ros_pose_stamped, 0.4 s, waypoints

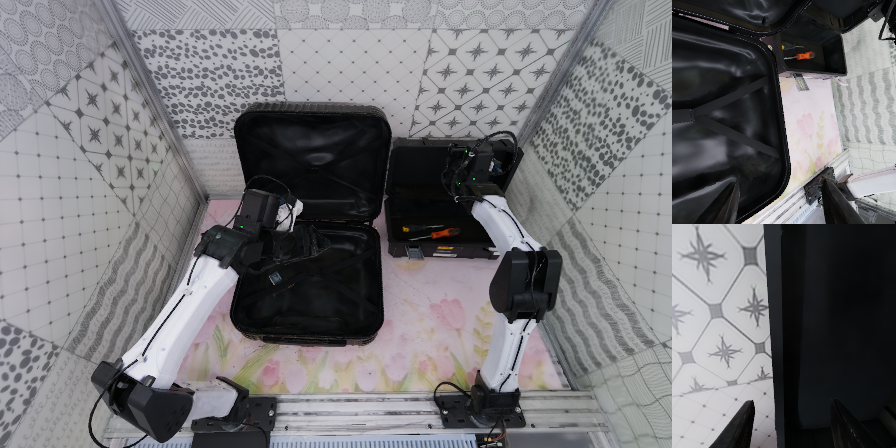R 632 -304 306, 96 -5 -26, -26 1 -97, 51. L 294 99 313, 38 -66 -65, -18 -74 64, 55. Camera -104 58 895, 62 -1 -78, -1 -100 0
right_pose: {position: {x: 0.6322, y: -0.3039, z: 0.3058}, orientation: {x: -0.548, y: 0.574, z: -0.443, w: 0.417}}
right_gripper: {position: 0.0512}
left_pose: {position: {x: 0.2937, y: 0.0990, z: 0.3128}, orientation: {x: 0.909, y: -0.016, z: 0.215, w: 0.358}}
left_gripper: {position: 0.0549}

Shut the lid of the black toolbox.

right_pose: {position: {x: 0.6762, y: -0.3022, z: 0.2936}, orientation: {x: -0.551, y: 0.576, z: -0.436, w: 0.418}}
right_gripper: {position: 0.0517}
left_pose: {position: {x: 0.2938, y: 0.0989, z: 0.3126}, orientation: {x: 0.909, y: -0.019, z: 0.214, w: 0.357}}
left_gripper: {position: 0.0555}
